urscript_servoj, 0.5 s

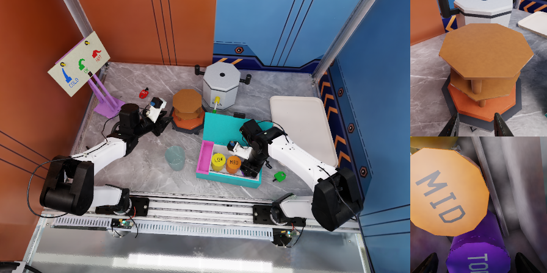R joints 32 78 49 -62 -1 -31, 177 -192 73, 1 2 -100, 89 -46 0, 76. L joints -10 76 31 18 29 13, 346 161 144, 69 -61 -40, -66 -75 1, 37. Camera -141 -9 913, 46 1 -89, 6 -100 2
servoj([0.5527, 1.3543, 0.8639, -1.0772, -0.0214, -0.5407]) # right
rq_move(45) # right
servoj([-0.1774, 1.3216, 0.5339, 0.3092, 0.4990, 0.2276]) # left
rq_move(154) # left

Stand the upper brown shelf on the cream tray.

rq_move(41) # right
servoj([-0.2271, 1.4456, 0.5718, 0.4141, 0.4495, 0.1970]) # left
rq_move(150) # left
